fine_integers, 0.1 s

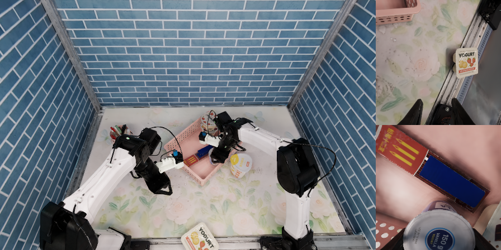R 376 -79 68, 11 23 -97, 91 -42 0, 73. L 170 137 182, -19 -47 -86, -80 -43 42, 39. Camera -115 77 874, 64 -2 -77, -2 -100 1
37622,-7850,6782,-25192,-16016,-3314,7321,16959,13671,18151,22809,-12609,820,3886

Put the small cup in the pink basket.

37499,-7883,8322,-25247,-16048,-3265,8426,14231,11162,15593,22126,-12252,-1154,3908
